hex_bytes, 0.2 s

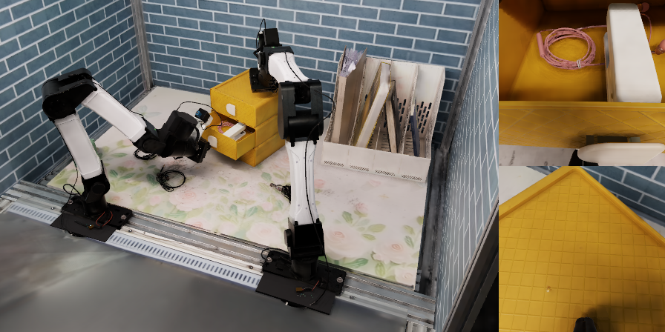R 42 682 1320, -12 71 70, 99 0 16, 0. L -134 827 1205, 50 50 71, 80 6 -60, 0. Camera 919, 0 60 80, 100 0 0

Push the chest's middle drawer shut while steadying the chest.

7DE7FE81E800800800FFF8618018F8806862806FFF
